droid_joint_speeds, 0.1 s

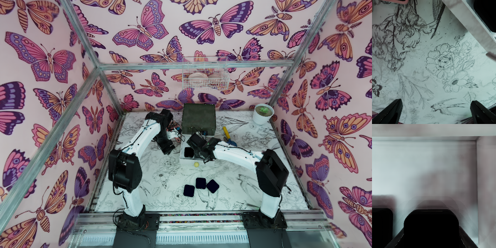R joints 49 109 82 -45 23 50, 326 -28 100, 46 -3 -89, -8 -100 -1, 56. L joints -19 107 97 -79 -1 35, 335 188 154, 2 0 -100, -81 -59 -2, 82. Camera -105 61 898, 63 0 -78, -1 -100 -2

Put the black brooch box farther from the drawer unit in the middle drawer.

[0.01, -0.02, -0.03, 0.02, 0.03, 0.00, 0.26, 0.00, 0.00, 0.00, 0.00, 0.00, 0.00, 0.11]
